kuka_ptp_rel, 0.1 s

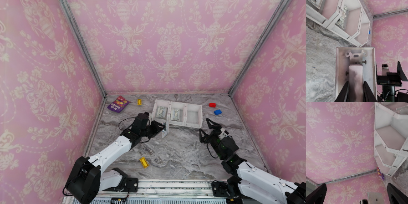R joints 32 53 11 38 14 106, 292 -173 203, 95 31 -8, -15 22 -96, 92. L joints -29 68 40 -5 25 -64, 276 74 188, 47 -73 -50, 10 -52 85, 21. Camera -134 88 897, 65 5 -76, 5 -100 -3

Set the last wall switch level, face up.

R: PTP_REL {A1 2.76, A2 -0.11, A3 -0.29, A4 0.44, A5 0.30, A6 0.04}
R: GRIP(93.2)
L: PTP_REL {A1 -1.68, A2 0.75, A3 -1.02, A4 3.21, A5 -2.40, A6 -3.25}
L: GRIP(0.0)
